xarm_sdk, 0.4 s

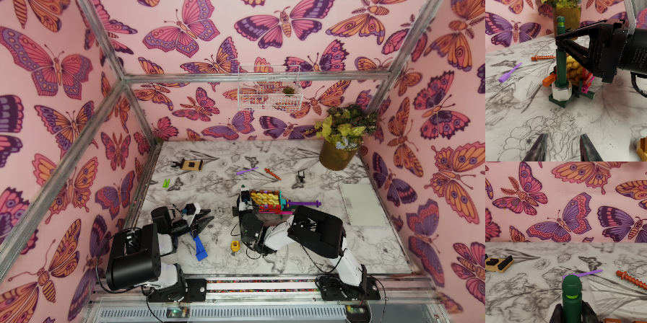R 325 66 139, 100 9 1, 9 -100 -1, 13. L 246 204 97, 49 -86 -16, -86 -50 1, 32. Camera -120 61 885, 63 1 -78, -1 -100 -2
right.set_servo_cartesian([324.7, 66.4, 138.7, -32.7, -89.4, -141.9])
right.set_gripper_position(116)
left.set_servo_cartesian([246.3, 204.2, 96.5, 175.8, -81.0, -55.7])
left.set_gripper_position(282)

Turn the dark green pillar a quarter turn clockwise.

right.set_servo_cartesian([326.9, 66.5, 136.6, -111.0, -88.2, -76.0])
right.set_gripper_position(0)
left.set_servo_cartesian([246.2, 204.1, 96.4, 175.2, -81.0, -55.2])
left.set_gripper_position(277)
